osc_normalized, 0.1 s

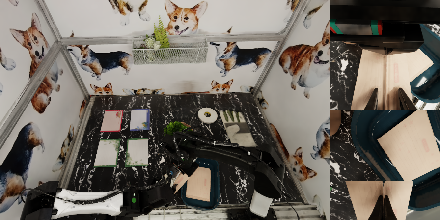R 176 -19 115, 0 -1 -100, -72 -70 1, 2. L 120 34 116, 55 -54 -63, -70 -72 1, 31. Camera -121 66 894, 64 -1 -77, -2 -100 -1

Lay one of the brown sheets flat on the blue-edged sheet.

[-0.013, 0.005, 0.000, 0.009, 0.018, 0.007, 1.00, 0.003, 0.003, 0.000, 0.006, -0.003, 0.001, 1.00]
